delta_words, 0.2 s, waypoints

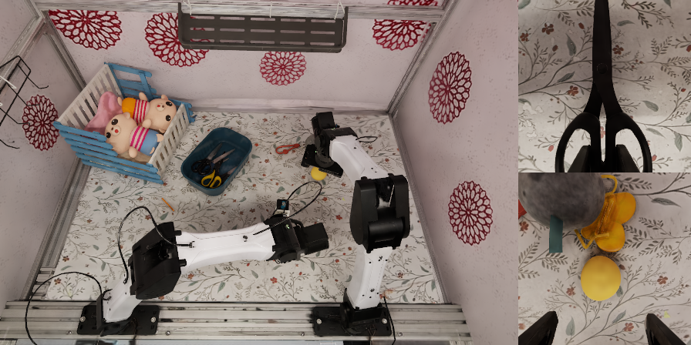R 222 832 551, 11 95 30, 94 0 -34, 79. L 72 830 292, 1 92 38, 100 1 -7, 20. Camera 918, 2 85 53, 100 -2 0

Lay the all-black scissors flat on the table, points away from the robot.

R right 0 tipaway 0 close 1 L right 6 down 18 near 22 tipaway 1 ccw 3 tipleft 2 close 20
